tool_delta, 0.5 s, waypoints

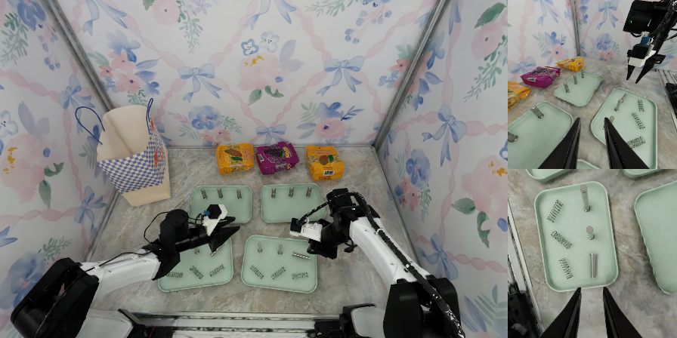R 155 777 333, -41 91 9, 27 2 96, 30. L -86 719 383, 86 25 44, 46 -1 -89, 32. Camera 878, -3 76 64, 100 3 0

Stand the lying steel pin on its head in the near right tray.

R478503553500499499501 L499500500501499499499
